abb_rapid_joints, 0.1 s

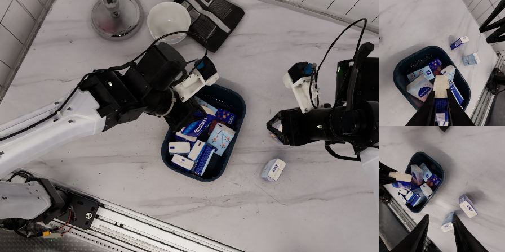R joints 16 102 90 -66 -25 -13, 338 -136 165, 7 45 -89, 55 -76 -34, 42. L joints -31 92 65 -28 24 -6, 312 37 138, 23 -62 -75, -60 -70 39, 19. Camera 145 0 751, 20 7 -98, 34 -94 0
T_ROB_R: MoveAbsJ [15.5,101.5,89.6,-66.2,-24.5,-13.5], vmax, fine, tool0;
T_ROB_R: g_MoveTo 41.7;
T_ROB_L: MoveAbsJ [-31.1,92.3,64.8,-28.2,23.8,-5.9], vmax, fine, tool0;
T_ROB_L: g_MoveTo 18.9;

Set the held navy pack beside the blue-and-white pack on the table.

T_ROB_R: MoveAbsJ [18.2,102.2,93.4,-69.9,-22.2,4.5], vmax, fine, tool0;
T_ROB_R: g_MoveTo 47.0;
T_ROB_L: MoveAbsJ [-34.1,83.8,54.6,-10.4,17.9,-1.5], vmax, fine, tool0;
T_ROB_L: g_MoveTo 14.4;
